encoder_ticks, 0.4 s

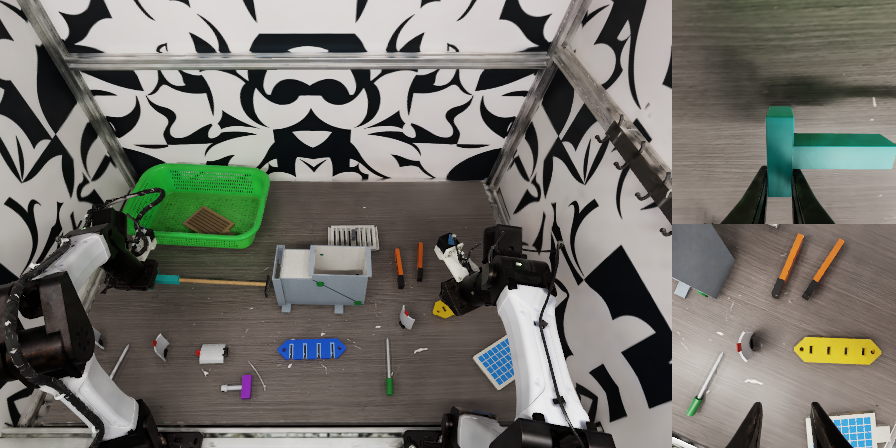R joints -10 69 63 -64 -14 -32, 261 -307 175, 38 17 -91, 42 -91 0, 32. L joints 16 103 72 -48 2 19, 348 394 57, 16 1 -99, -5 -100 -1, 15. Camera -108 -57 884, 62 -1 -79, -1 -100 1
1933,2828,2761,1325,1888,1680,32,2229,3219,2863,1505,2075,2267,15

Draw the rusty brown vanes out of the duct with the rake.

1933,2828,2761,1325,1888,1680,32,2227,3224,2888,1492,2069,2253,0
